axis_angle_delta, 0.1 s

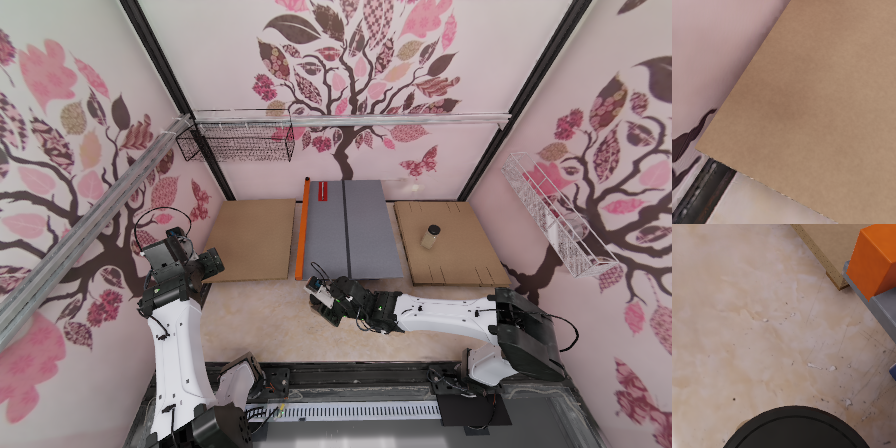R 191 119 134, 34 71 -62, 90 -43 0, 42. L 268 455 247, 67 35 -66, 46 -89 0, 75. Camera -58 63 800, 64 0 -77, -2 -100 -1

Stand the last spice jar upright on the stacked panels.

right position: 0.4 -9.3 -0.1; rotation: -0.19 0.15 -0.97 7.4; gripper: 3.0
left position: 0.0 0.0 0.0; gripper: 7.5
